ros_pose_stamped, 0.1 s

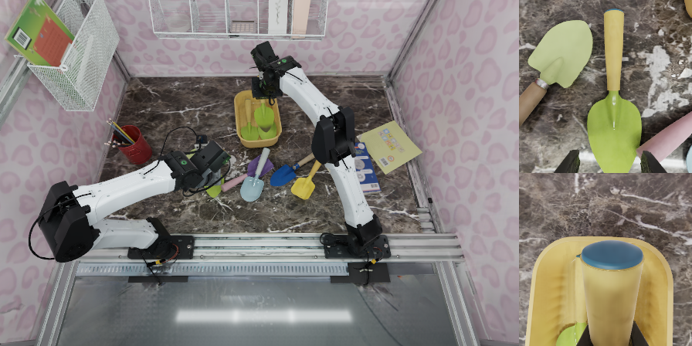R 522 -16 131, 48 19 -86, 16 -98 -12, 22. L 213 162 100, 49 3 -87, 4 -100 -1, 43. Camera -185 -8 877, 46 0 -89, 0 -100 -1
right_pose: {position: {x: 0.5216, y: -0.0160, z: 0.1309}, orientation: {x: -0.962, y: -0.061, z: -0.253, w: 0.081}}
right_gripper: {position: 0.0217}
left_pose: {position: {x: 0.2134, y: 0.1617, z: 0.0996}, orientation: {x: -0.967, y: -0.019, z: -0.256, w: 0.010}}
left_gripper: {position: 0.0435}

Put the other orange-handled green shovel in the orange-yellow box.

right_pose: {position: {x: 0.5278, y: -0.0141, z: 0.1316}, orientation: {x: -0.960, y: -0.059, z: -0.263, w: 0.080}}
right_gripper: {position: 0.0000}
left_pose: {position: {x: 0.2134, y: 0.1616, z: 0.0997}, orientation: {x: -0.966, y: -0.019, z: -0.256, w: 0.010}}
left_gripper: {position: 0.0442}
